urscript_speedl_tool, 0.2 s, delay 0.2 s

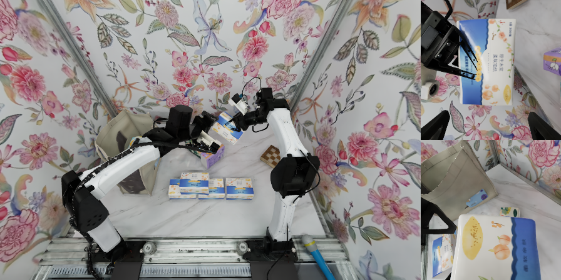R 81 504 511, -84 51 21, 42 35 84, 55. L 2 480 466, 67 42 61, -43 89 -15, 94. Camera 793, 0 77 64, 100 0 0

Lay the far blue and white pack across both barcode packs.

speedl(in_tool([0.007, 0.000, -0.004, 0.00, 0.02, -0.02]), a=5) # right
rq_move(126) # right
speedl(in_tool([-0.007, -0.003, 0.011, -0.01, 0.01, -0.01]), a=5) # left
rq_move(0) # left
